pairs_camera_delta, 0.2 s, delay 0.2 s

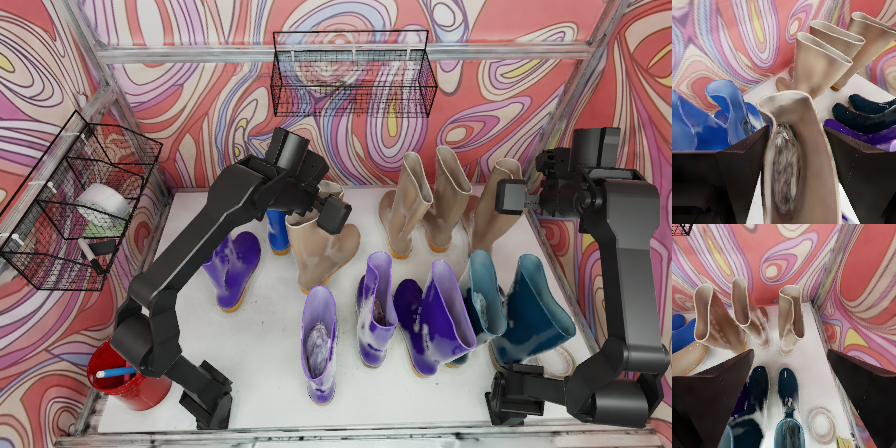R 381 -47 719, 9 -8 99, 99 7 -8, 85. L -27 -46 765, 46 3 89, 77 48 -41, 51. Camera 874, -1 -64 -77

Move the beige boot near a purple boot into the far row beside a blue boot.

R: position x=+0 y=+0 z=+0 rotation rx=-0.1 ry=+0.0 rz=+0.0 grip=+1 | L: position x=+68 y=-56 z=+70 rotation rx=+1.9 ry=-13.0 rz=-15.5 grip=-41
